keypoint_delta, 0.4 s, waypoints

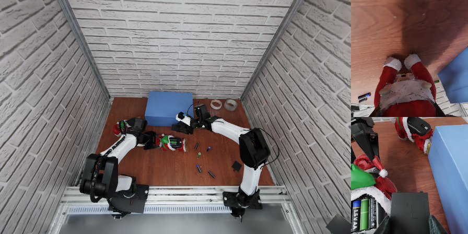R 50 745 490, -83 54 11, 12 0 99, 46. L -78 795 408, 56 79 26, -8 -26 96, 48. Camera 886, 3 79 61, 100 -4 0

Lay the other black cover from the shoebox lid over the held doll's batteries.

R502504451499489485482482477 L500500500501502489500497510
